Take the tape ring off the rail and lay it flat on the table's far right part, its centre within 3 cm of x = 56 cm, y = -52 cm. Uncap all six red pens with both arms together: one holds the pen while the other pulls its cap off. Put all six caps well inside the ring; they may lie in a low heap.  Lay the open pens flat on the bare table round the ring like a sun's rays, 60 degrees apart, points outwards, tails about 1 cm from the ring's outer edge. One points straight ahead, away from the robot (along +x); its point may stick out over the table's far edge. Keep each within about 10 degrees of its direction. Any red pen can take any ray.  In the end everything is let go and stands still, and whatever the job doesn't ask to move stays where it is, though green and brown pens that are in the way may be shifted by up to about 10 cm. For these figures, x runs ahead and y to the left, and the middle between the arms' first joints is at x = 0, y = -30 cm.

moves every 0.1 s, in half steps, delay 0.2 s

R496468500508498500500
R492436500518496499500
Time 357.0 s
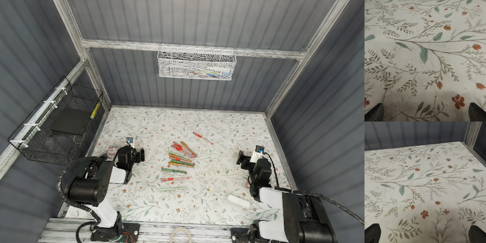C551 R595697357515534593598505482095 L433712370496550586600505502096

R438436507512478497460
R386452512502462496460
R336488507486446493460
R320510498477440491480
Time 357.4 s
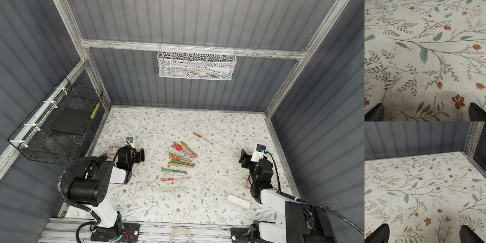C551 R591690357511529595599505486066 L433712370496550586600505502096

R320520476473438487489
R324522462471438486500
R328524439471438484500
R332524425473438483500
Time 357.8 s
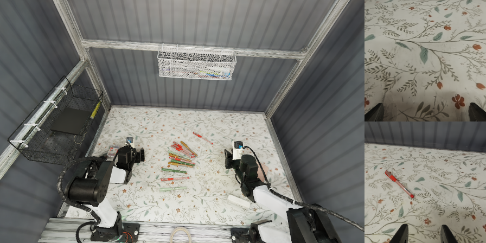C551 R562690357482538591598502519036 L433712370496550586600505502096

R343526404473438479500
R350524392475438477500
R363520377477438475500
R375520367477438475500
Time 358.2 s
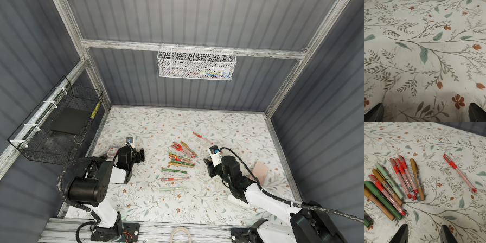C551 R533693344456551574586499552036 L433712370496550586600505502096

R394520352479438473500
R407520343478438471500
R427518330480436469500
R440514325482436467500
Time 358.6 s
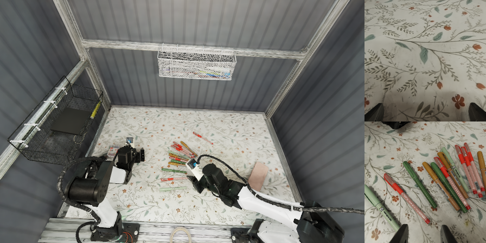C551 R511694323440563550563497578036 L433712370496550586600505502096

R462516318486434465500
R478518315488434463500
R497538338490442458500
R506552361490450457500
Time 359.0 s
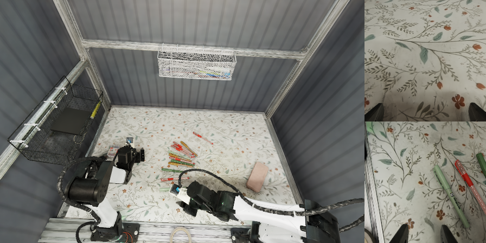C551 R499695294437574523530497595036 L433712370496550586600505502096

R516572419492470460500
R518580461494486466500
R513554487497496478500
R508526494499498488500
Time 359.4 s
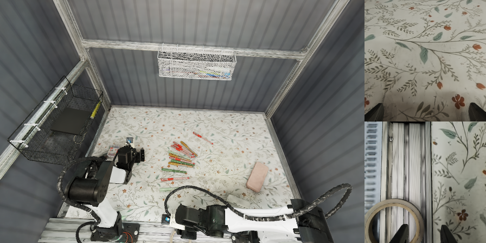C551 R498704274449586505506498600036 L433712370496550586600505502096

R504506498
hold
hold
R512522495499498490500
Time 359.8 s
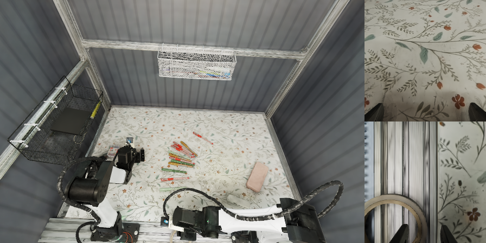C551 R499709273455589503505499600036 L433712370496550586600505502096

R520542491499496482500
R522548491499496480500
R520542493499496482500
R518532495499498486500
R516530495499498488500
R516532495499498486500
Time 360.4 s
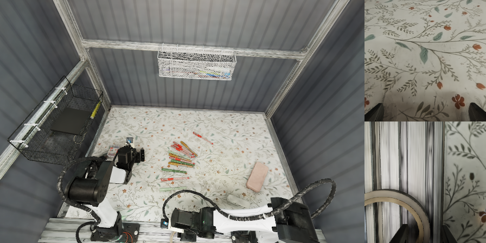C551 R501715273462592502504499600036 L433712370496550586600505502096

R518532495497498486500
R516524495499498490464
R516524497499498490464
R516522499499498490486
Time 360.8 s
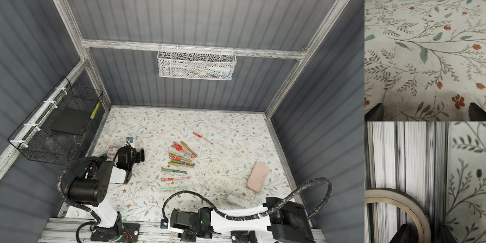C551 R502717272465594501504500600025 L433712370496550586600505502096

R518522501501498490488
R518522501501498490488
R518522501501500490488
R518522501501500490490
R518522501501500490490
R518522501501500490490
R518522501501500490490
R506480502502498504490
R494440502505498518490
R501404520506502530490
R508382536506508540490
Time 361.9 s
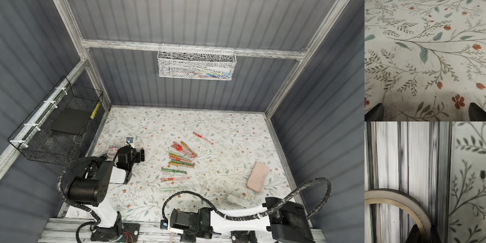C551 R501716272464593501503500600013 L433712370496550586600505502096

R536410574504520530490
R564452607501530516490
R583492628496536500490
R591508631494538496490
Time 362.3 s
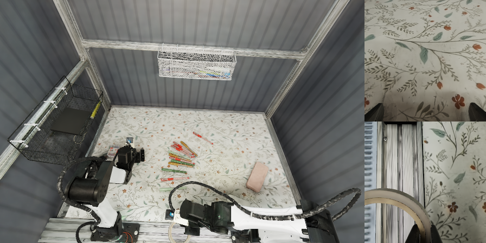C551 R502698281445583508512498599013 L433712370496550586600505502096

R587510633494538494490
R584510636494538496490
R581506634494538496490
R578500638494538498490
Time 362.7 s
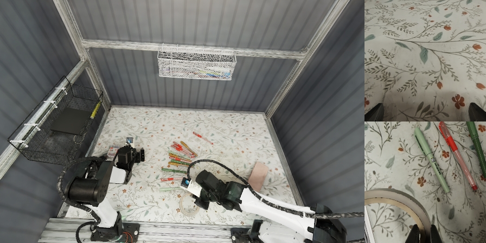C551 R517698306451584523540499592013 L433712370496550586600505502096

R576492642496540502490
R576490644496542502490
R584494644496546500490
R588496645498550498490
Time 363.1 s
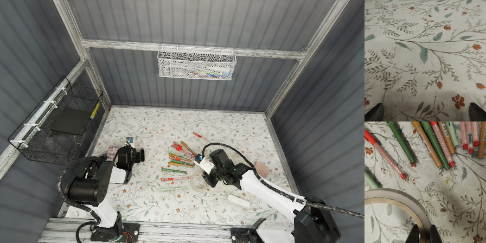C551 R533700331461586532564500577013 L433712370496550586600505502096

R592496643496550498490
R594496641496552496490
R594498639494552496490
R596498637494554496490
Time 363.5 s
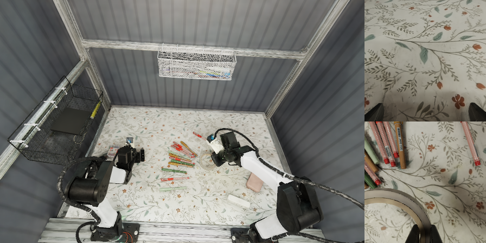C551 R548700356473587540583500556013 L433712370496550586600505502096

R595502633492554496490
R597504629490556497490
R593508621488552497490
R586514613486550497490
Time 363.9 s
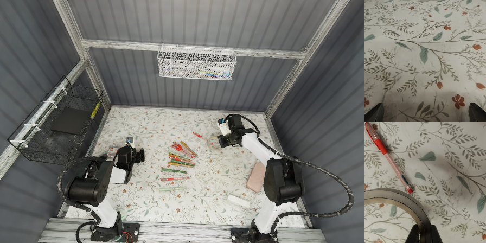C551 R562699381486588545595499531013 L433712370496550586600505502096

R569534584486538497490
R551552557486526497490
R531572516482516497490
R518576499480508499490
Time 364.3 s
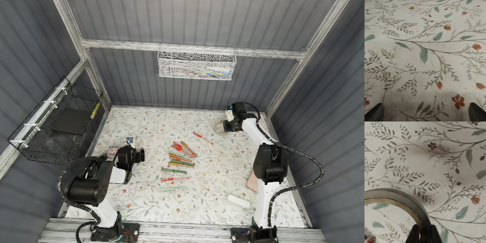C551 R575700402497589546600499509013 L433712370496550586600505502096

R497570486482502499490
R479560485486496501490
R481538489490496501490
R483526491494498500490
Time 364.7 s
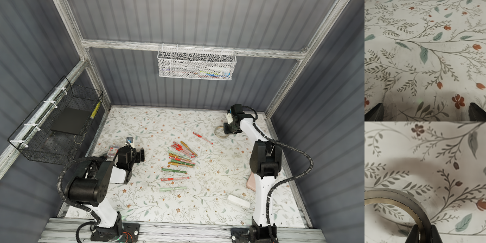C551 R577711403499592538600499505013 L433712370496550586600505502096

R490522493
R496520492
R498520494
R498520492
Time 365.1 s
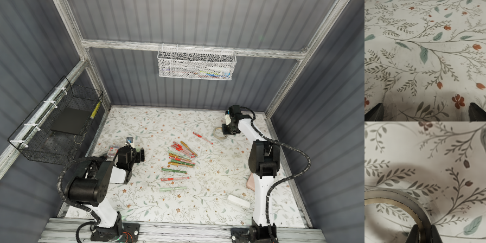C551 R576712403499593537600499507013 L433712370496550586600505502096

R498520494
R498516494
R496510496
R498502498
hold
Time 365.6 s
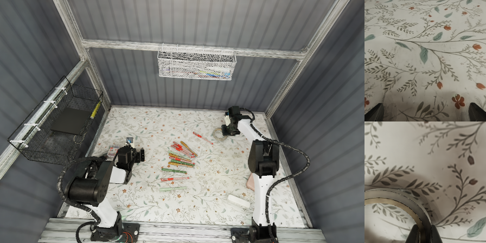C551 R575715402499594535600499506013 L433712370496550586600505502096

hold
hold
R500498502500500500518 L545502482494536498460
R500498502500500500518 L590504463490570499460
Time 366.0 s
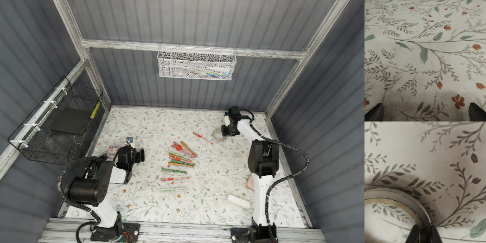C551 R575715402499594535600499506013 L433712370496550586600505502096

R500498502500500500514 L638488428492608494474
L663468405499630488494
R495458512510496503500 L665450375509638479500
R487418523522494505500 L658442351514640471500
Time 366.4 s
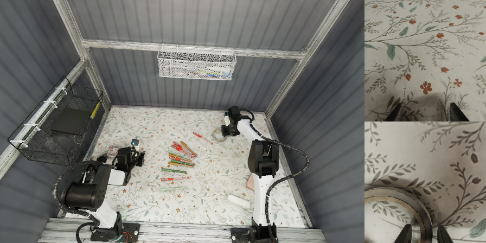C551 R575715402499594535600499506029 L445712365523554581596503471052

R450388533541466510500 L635434330518632463500
R412360541557440517500 L615424323522624457500
R365360525575404520500 L578430360522594461500
R334372511587380521500 L550440397520568469500
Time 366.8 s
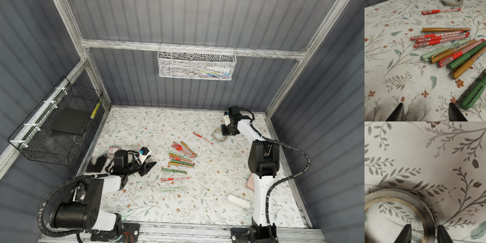C551 R573712403495592539599501512029 L466703347573543553560498420051

R334422471583376519500 L527462436513540479500
R345454448579380518500 L514476461507524488500
R395504446549416511500 L507486474502514492500
R440532457522448507500 L503492482500510494500
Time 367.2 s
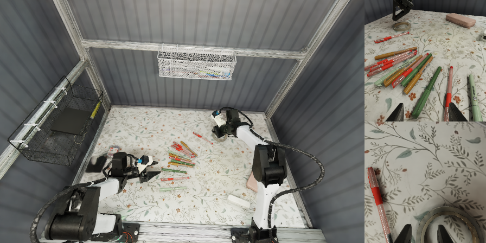C551 R551705399461576551581501559029 L473696334591528530532500405051

R469506486516474505500 L501492486500508494500
R484494499512486503500 L501492488500506496500
R490494499508490504500 L500494492
R492494498506492504500 L500496494
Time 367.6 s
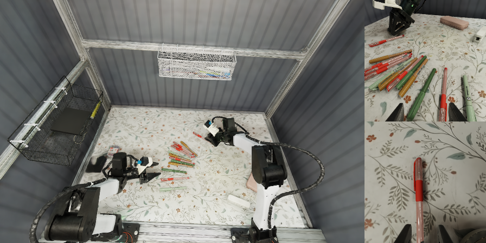C551 R542710392446570546563497578029 L474695332593526527528500404051

R492494496504492504500
R492496496504494504500
R494496496504494504500
R496498498
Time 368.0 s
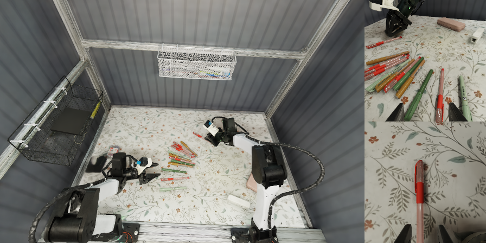C551 R542710392445569547561496579029 L474694331593525525526500404051

R498496500
R500496502
hold
hold
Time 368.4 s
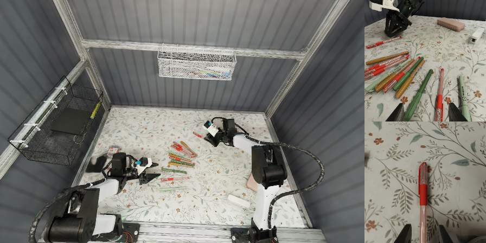C551 R541710391443568546560496580029 L474694331593525525526499404051

hold
R508514500496502498500
R514528499492504498500
R512536497490504499500
R510542495490502497500
R508538496490502499500
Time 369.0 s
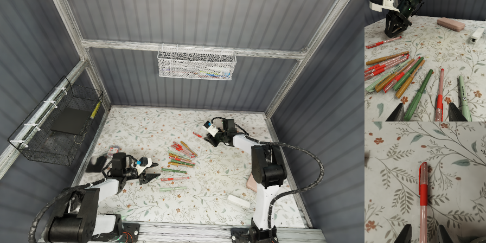C551 R541711391443568546559496580029 L474694331593525525526500404051

R508534494492502498500
R506534494492502498500
R506534494492502498500
R508542492488502497500
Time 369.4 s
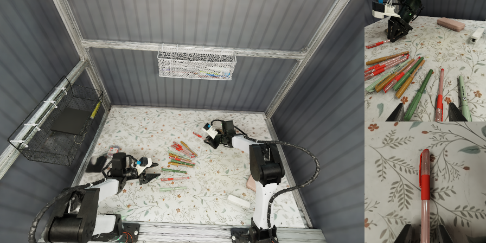C551 R541716391443570543560499580029 L474694331593525525526500404051

R507552488486502497500
R509552485486504495470
R511550487486504493470
R517548487485506489489
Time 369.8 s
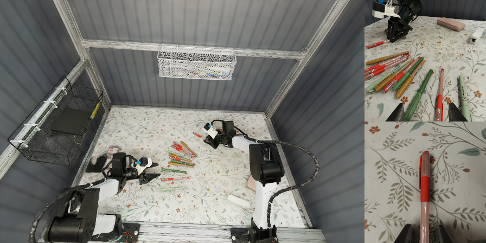C551 R541716391440568543558500581020 L474694331593525525526500404051

R517550487485508487493
R517548489485508489493
R517548489485508489493
R517548487485508489493
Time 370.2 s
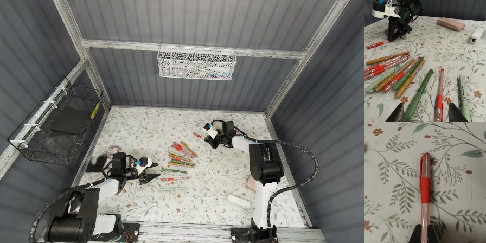C551 R540716391439567542558501582008 L474694331593525525526500404051

R517548487485508489493
R517548489485508489493
R517548489485506489493
R511500485495502490493
R507454484503498490493
R493426444505472486493 L498494506504498500500
R477402407507446484493 L497490510506496500500
R459396366505420488493 L518484541512496495500
R447402337502402496493 L542478570516498493500
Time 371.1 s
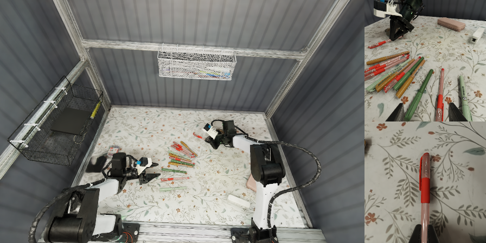C551 R541714388441571539554499584008 L474694331593525526527500404051

R446412325496400506493 L573482586515502485500
R452418320491404515493 L595480589515506481500
R464432358493424516493 L608490574513506477500
R472440399497444516493 L615494558511506475500
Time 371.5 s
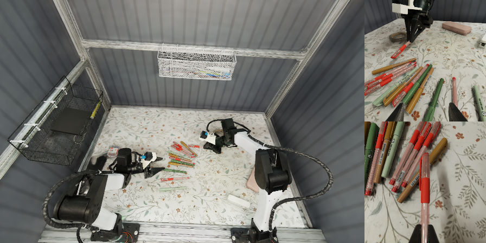C551 R535705367434574511514498599008 L481694340594522526526502403051

R481446441501466514493 L608502538507502480500
R486450467503480512493 L597506525501500486500
R489454481503490510493 L587500513502502492500
R489458487503494510493 L586502503500506496500
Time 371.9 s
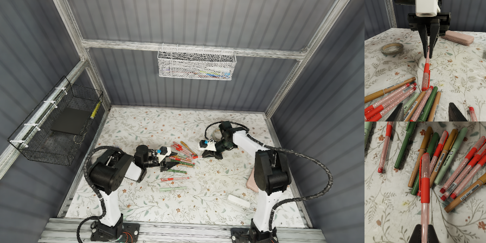C551 R532702354431572490487501599008 L499697348597513520520501402051

R489458489502496508493 L556506501
R489458491502496508493 L528514498
R490460493502498508493 L506520500492498502500
R492468496502498506493 L500522502492496502500
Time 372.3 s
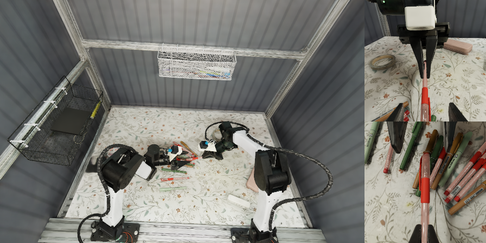C551 R532701352430571488484501599008 L512695348598510515515503401051

R496482498 L502520500494498502500
L502520500494498502500
R500504498 L502518498
R502506500 L502510498
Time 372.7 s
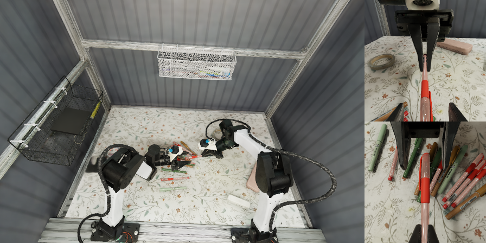C551 R530696352428568488483499599008 L512696349598510516516502401051

R500506500 L502504498
R500506500
R500506500
R502506500
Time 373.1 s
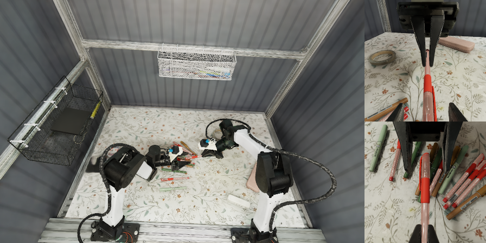C551 R530696352428568488483500599008 L512698349598511517517501401051

R502506500
R502506500
R502506500
R502506500
R502506500
R502504500
R502504500
R502504500
R500504500
R500504500
R502504500
R502504500
R500504500
R500504500 L500500498500500500460
L500500498500500500460
L500500498500500500468
R502504498 L498500500500500500488
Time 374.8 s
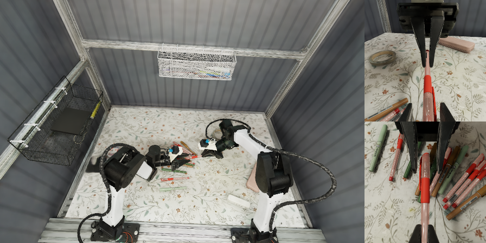C551 R530696352428568488483499599008 L512698349598511516516501401022

R502504498 L498502500500500500489
R502504498 L500502500500498500489
R502504498 L500502500500498500489
hold
R502502498
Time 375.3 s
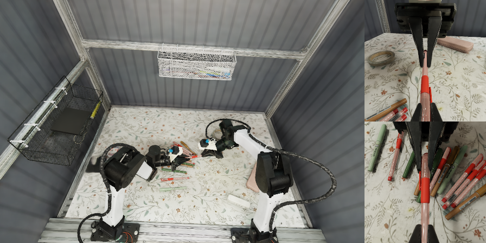C551 R530696352428568489483499599008 L512698349598511516516501401012

hold
hold
R543508510502504494493 L484500501
R585516521501508486493 L466498502
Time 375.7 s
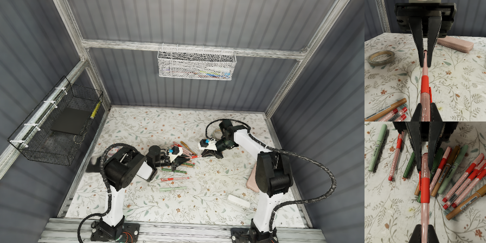C551 R530696352428568488483499599008 L512698348598511516516501401012

R612520526501508482493 L456500500
R634524531503512476493 L448500501
R618514526505506478493 L460488496
R597504519507500480493 L469482488506506498490
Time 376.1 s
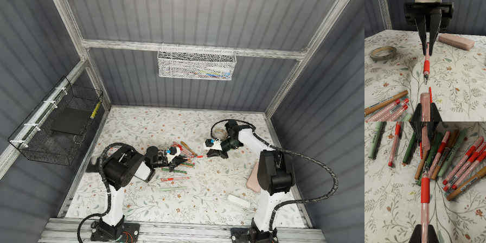C551 R541699354431572490488502599008 L508700349598512519519498402012

R594502537506532466493 L479476489508506498490
R607504558507568452493 L490472493510506497490
R596494569513604453493 L509484516502500500490
R580470580526626457493 L524500535494494504490
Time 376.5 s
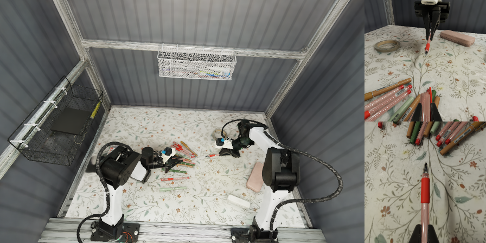C551 R558703357440580495498504600008 L503702348597513519520496402012

R571444586541638474493 L548508577488484509490
R565430593549646487493 L568518612485478513490
R565424585556646507493 L587526633479472515490
R566416580565646518493 L594530643475466519490
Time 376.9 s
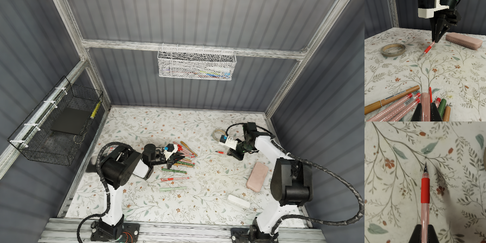C551 R570705360466591524551496586008 L507700355596513523523498403012

R564408565570638532493 L604528639475462521490
R561400555576632540493 L607528634475460523490
R542418534562600537493 L613528622475456525490
R525440515546570534493 L612530612475454527490
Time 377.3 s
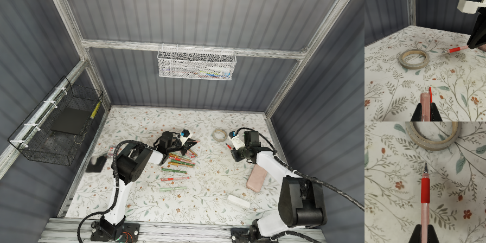C551 R578703362491583554593487534008 L525699377592519535536496407012

R513446517535540524493 L607530588476452529490
R507448524529524514493 L600528571478452531490
R506442534528514506493 L587530549480452533490
R504442534528510502493 L574532538484452533490
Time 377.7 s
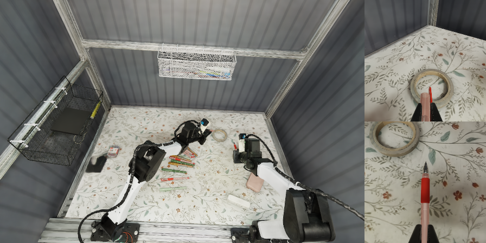C551 R581702360501577564600498501008 L548698394582527550553495416012

R504444532526508503493 L557538517487462527490
R502444532526506501493 L542542502491474521490
R502450528522504501493 L520560493489486517490
R501464522518502499493 L508566494491492515490
